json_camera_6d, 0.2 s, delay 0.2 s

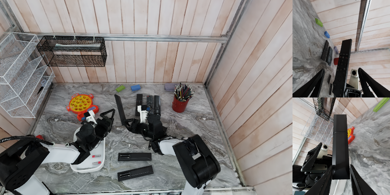R -106 126 843, -87 -26 43, 36 26 89, 41. L -177 93 846, 44 -63 64, 23 -60 -76, 81. Camera 879, 3 -64 -77
{"right": {"position": [-0.106, 0.126, 0.843], "rotation": [0.345, -0.929, 0.133, 0.363, 0.263, 0.894], "gripper": 0.041}, "left": {"position": [-0.177, 0.093, 0.846], "rotation": [-0.865, -0.487, 0.119, 0.235, -0.604, -0.762], "gripper": 0.081}}

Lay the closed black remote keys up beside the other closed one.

{"right": {"position": [-0.120, 0.089, 0.811], "rotation": [0.421, -0.864, 0.275, 0.079, 0.337, 0.938], "gripper": 0.027}, "left": {"position": [-0.174, 0.066, 0.798], "rotation": [-0.882, -0.459, 0.110, 0.108, -0.424, -0.899], "gripper": 0.082}}
